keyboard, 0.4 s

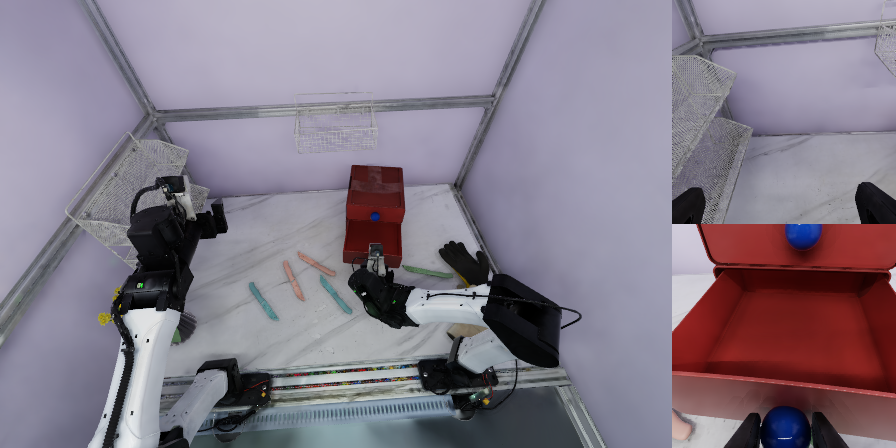R 97 720 428, 1 39 92, 100 1 -1, 30. L -330 452 430, -15 21 97, 99 7 13, 90. Camera 847, -1 78 63, 100 2 0

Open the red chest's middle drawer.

R> a9 r2 s27 q2 j1 x30
